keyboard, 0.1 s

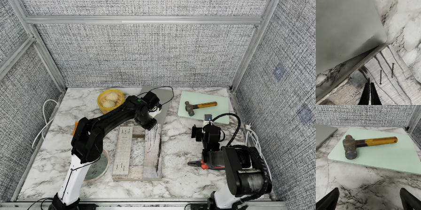R 242 798 517, 7 42 90, 100 -5 -6, 92. L -50 804 524, 16 97 18, 76 0 -65, 0. Camera 872, 0 77 64, 100 0 0

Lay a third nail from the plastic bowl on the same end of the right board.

L> f1 x1
